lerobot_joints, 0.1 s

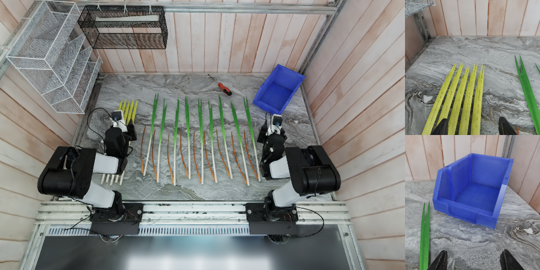R joints 4 88 9 70 19 0, 347 -336 108, 95 -26 -19, -26 -97 5, 47. L joints -4 87 14 57 -12 -2, 366 309 98, 95 13 -27, 12 -99 -3, 48. Camera -140 -26 895, 48 -1 -88, 0 -100 1
{"right_j1.pos": 4.4, "right_j2.pos": 88.5, "right_j3.pos": 8.8, "right_j4.pos": 69.6, "right_j5.pos": 19.0, "right_j6.pos": 0.3, "right_grip.pos": 49, "left_j1.pos": -4.3, "left_j2.pos": 87.4, "left_j3.pos": 13.9, "left_j4.pos": 57.1, "left_j5.pos": -12.0, "left_j6.pos": -1.8, "left_grip.pos": 50}

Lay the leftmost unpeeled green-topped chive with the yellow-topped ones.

{"right_j1.pos": 8.7, "right_j2.pos": 82.4, "right_j3.pos": 6.8, "right_j4.pos": 67.7, "right_j5.pos": 7.4, "right_j6.pos": -0.5, "right_grip.pos": 33, "left_j1.pos": -9.7, "left_j2.pos": 75.2, "left_j3.pos": 22.8, "left_j4.pos": 22.7, "left_j5.pos": -13.5, "left_j6.pos": -5.7, "left_grip.pos": 28}
